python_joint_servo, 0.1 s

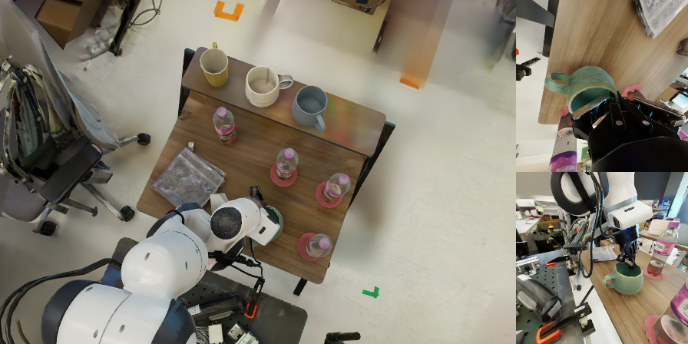R joints 18 33 -14 -135 24 187 45, 568 -32 81, 32 -13 -94, 84 49 22, 8. Camera 391 -90 1264, 22 10 -97, 40 -91 0
arm.servo_j([0.310, 0.577, -0.240, -2.363, 0.420, 3.261, 0.792])
arm.gripper.move(0.008)

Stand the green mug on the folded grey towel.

arm.servo_j([0.455, 0.510, -0.351, -2.385, 0.438, 3.182, 0.819])
arm.gripper.move(0.001)
